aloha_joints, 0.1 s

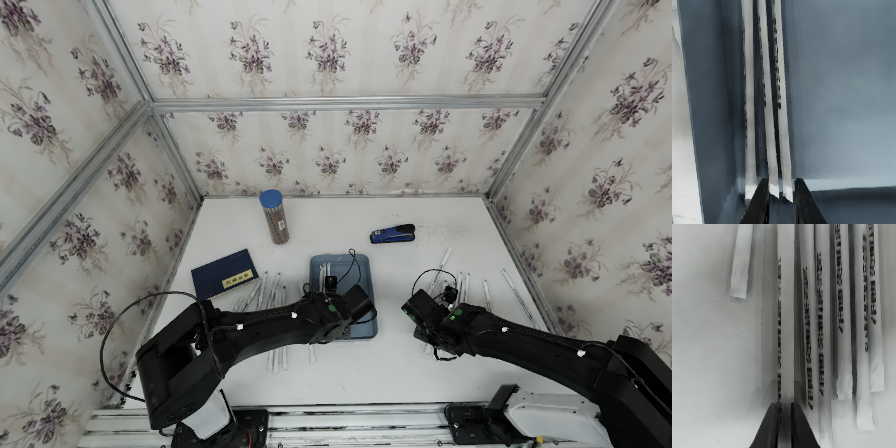R joints 39 78 34 -38 22 65, 203 -211 31, 36 -19 -92, -45 -89 1, 7. L joints -56 97 56 -38 -18 -52, 223 67 45, 37 2 -93, -3 -100 -3, 17. Camera -60 51 789, 65 -1 -76, -2 -100 0
[-0.985, 1.684, 0.976, -0.655, -0.312, -0.907, 0.18, 0.683, 1.367, 0.594, -0.665, 0.378, 1.137, 0.08]

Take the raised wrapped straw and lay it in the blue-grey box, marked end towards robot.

[-0.933, 1.518, 1.067, -0.812, -0.263, -0.479, 0.18, 0.684, 1.220, 0.755, -0.855, 0.326, 0.930, 0.06]
